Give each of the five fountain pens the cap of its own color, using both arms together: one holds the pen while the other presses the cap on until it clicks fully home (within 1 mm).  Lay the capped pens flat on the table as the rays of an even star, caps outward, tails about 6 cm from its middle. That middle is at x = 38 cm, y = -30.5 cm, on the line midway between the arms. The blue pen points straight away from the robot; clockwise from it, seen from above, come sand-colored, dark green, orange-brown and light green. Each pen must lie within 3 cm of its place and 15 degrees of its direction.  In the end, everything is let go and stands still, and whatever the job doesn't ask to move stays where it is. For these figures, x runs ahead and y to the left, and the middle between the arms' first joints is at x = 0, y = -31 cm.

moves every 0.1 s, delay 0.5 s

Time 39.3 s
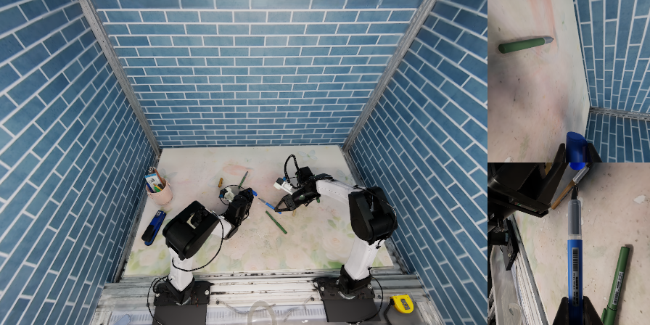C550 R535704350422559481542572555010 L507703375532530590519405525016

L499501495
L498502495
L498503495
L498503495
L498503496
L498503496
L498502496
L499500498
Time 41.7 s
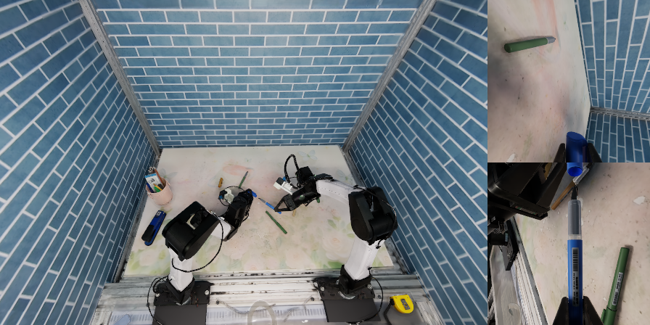C550 R535704350422559481542572555010 L506703373531530590519405525016

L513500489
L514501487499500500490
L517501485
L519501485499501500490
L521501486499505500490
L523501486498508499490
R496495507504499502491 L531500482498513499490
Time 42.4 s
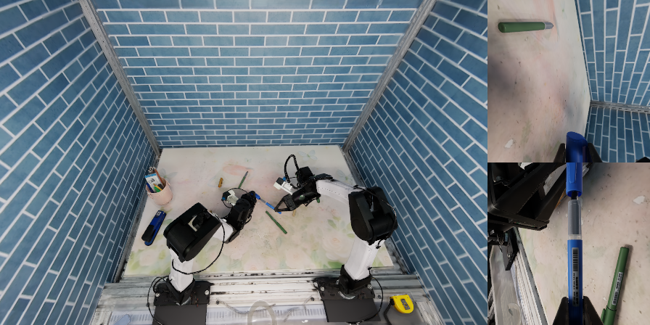C550 R535704350422559481542573555010 L511703370533529590520405524016

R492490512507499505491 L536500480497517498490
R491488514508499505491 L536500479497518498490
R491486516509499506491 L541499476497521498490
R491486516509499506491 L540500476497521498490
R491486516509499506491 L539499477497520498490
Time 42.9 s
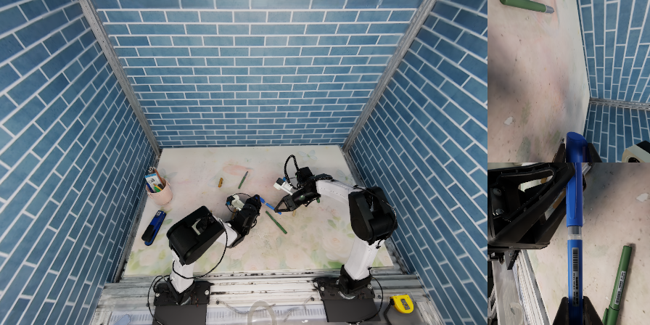C550 R535704349422559480541573554010 L516703365534529589519405524016

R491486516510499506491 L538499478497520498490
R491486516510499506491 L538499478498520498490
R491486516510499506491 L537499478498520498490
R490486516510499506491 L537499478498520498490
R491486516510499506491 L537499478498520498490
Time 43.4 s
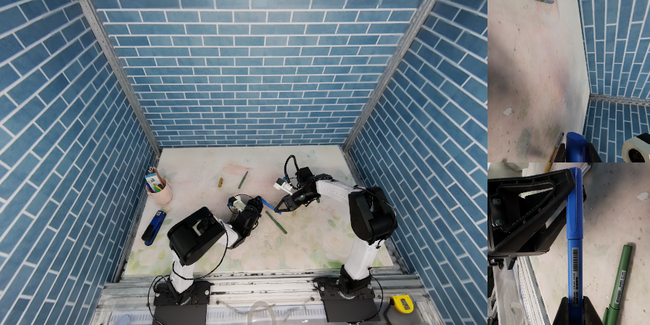C550 R535704349422559480541573554010 L517703364535530589519405524016

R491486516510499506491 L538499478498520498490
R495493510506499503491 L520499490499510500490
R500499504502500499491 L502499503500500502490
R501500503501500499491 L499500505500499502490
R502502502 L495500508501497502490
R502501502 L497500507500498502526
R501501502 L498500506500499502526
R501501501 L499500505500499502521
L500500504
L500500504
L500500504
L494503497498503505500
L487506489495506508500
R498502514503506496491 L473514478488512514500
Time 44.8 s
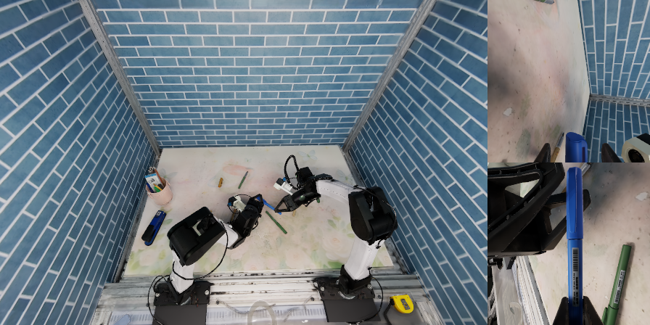C550 R535704349422559480542573554010 L517703364535530589519405524041

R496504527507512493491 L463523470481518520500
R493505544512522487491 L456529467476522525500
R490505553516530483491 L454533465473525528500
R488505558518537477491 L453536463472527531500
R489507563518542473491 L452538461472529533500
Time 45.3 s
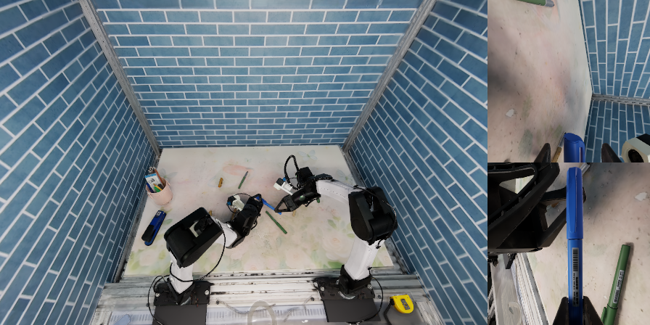C550 R536704350423560481542572555010 L514702362536534587524407526041

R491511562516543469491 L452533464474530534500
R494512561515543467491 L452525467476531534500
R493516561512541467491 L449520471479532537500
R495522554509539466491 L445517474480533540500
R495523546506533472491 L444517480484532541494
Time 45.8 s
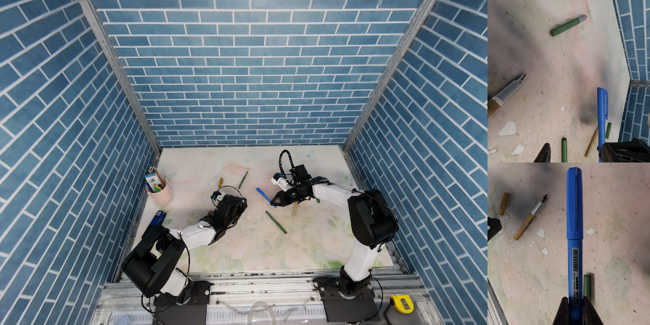C550 R531710363439578512572549550010 L494704356538563567554426539041

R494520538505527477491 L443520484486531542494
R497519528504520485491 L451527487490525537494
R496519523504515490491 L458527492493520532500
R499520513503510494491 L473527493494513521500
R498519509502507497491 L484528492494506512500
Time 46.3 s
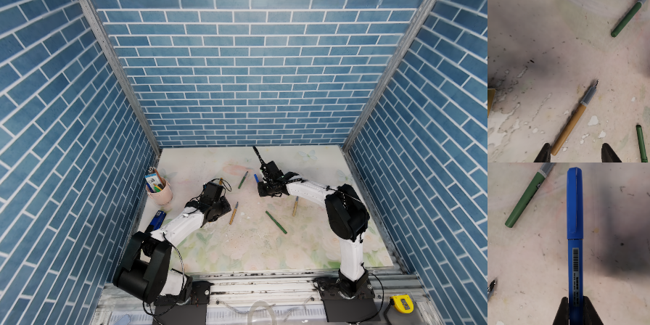C550 R519714384481589542597511522010 L474705353522587544589464528039

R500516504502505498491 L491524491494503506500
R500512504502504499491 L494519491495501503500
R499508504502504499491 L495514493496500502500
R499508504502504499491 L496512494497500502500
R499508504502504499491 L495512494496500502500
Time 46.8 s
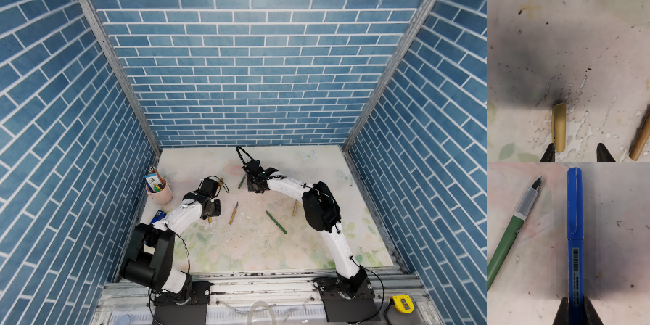C550 R515721391497589546600498509010 L462711352500594535600497508033

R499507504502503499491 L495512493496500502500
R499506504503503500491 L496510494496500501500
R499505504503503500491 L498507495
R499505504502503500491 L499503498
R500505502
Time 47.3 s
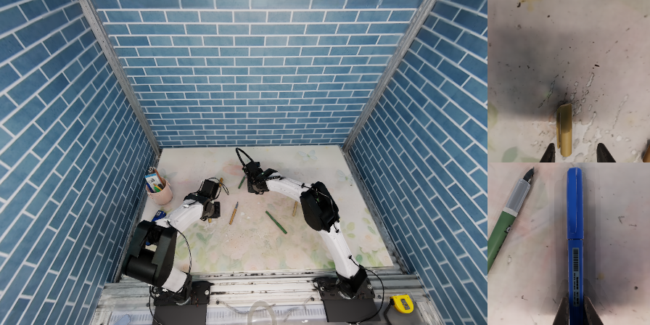C550 R515723391498589546600498508010 L461713351499594534600499507033

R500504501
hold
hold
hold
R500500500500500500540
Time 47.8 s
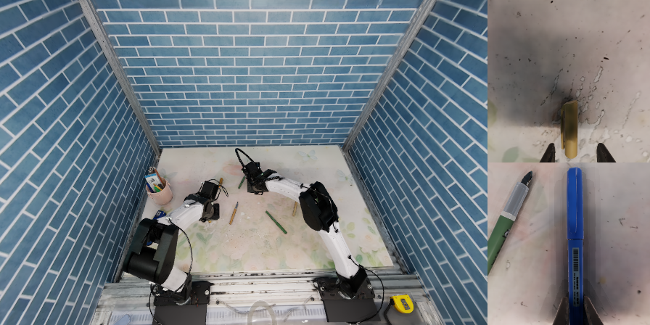C550 R515724392499588548600498506010 L460715350498595531600500507033

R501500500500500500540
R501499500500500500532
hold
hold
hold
